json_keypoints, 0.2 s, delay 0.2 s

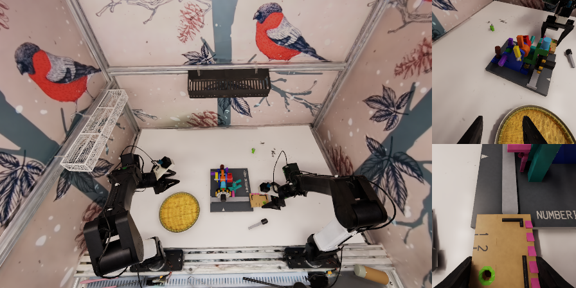R 238 -153 33, 0 71 -70, 100 -1 -1, 64. L 279 241 184, 37 -77 -52, -90 -44 1, 42. Camera -119 63 883, 64 0 -77, -2 -100 -1
{"right": {"points": [238.0, -238.6, 116.5, 196.5, -152.5, 32.8, 280.2, -153.4, 32.3]}, "left": {"points": [234.5, 333.2, 246.5, 250.9, 227.4, 184.1, 306.4, 254.4, 183.3]}}

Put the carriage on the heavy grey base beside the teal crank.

{"right": {"points": [239.3, -236.7, 112.0, 219.6, -151.0, 27.6, 262.1, -151.7, 27.7]}, "left": {"points": [234.5, 333.3, 246.4, 250.6, 227.2, 184.2, 306.6, 254.5, 183.5]}}
